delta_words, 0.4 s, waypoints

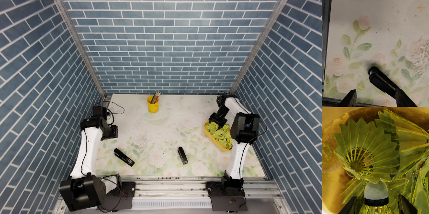R 380 811 496, -17 96 -22, 73 -2 -68, 52. L -287 694 368, -5 95 30, 99 0 17, 52. Camera 883, 0 77 64, 100 0 0

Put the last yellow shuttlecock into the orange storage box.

R right 1 down 3 away 4 tipaway 1 ccw 1 tipleft 1 open 23 L right 0 tipaway 0 open 1
